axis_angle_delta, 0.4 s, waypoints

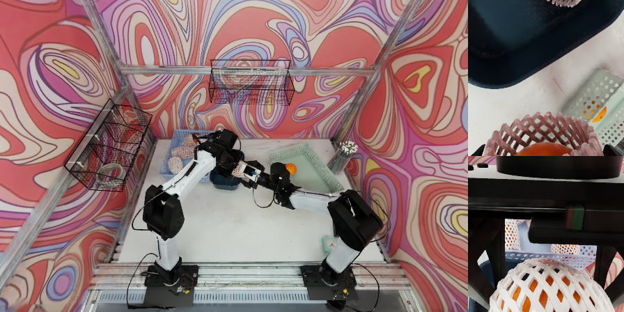R 373 32 191, 53 83 -15, 78 -41 47, 69. L 392 57 186, 35 -34 -88, 78 -42 47, 72. Camera -116 64 882, 64 0 -77, 0 -100 0

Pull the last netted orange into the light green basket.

right position: 0.0 0.0 0.0; rotation: -0.27 0.62 -0.74 0.2; gripper: 8.4
left position: -0.1 0.2 -0.1; rotation: 0.34 0.45 0.83 0.5; gripper: 6.1
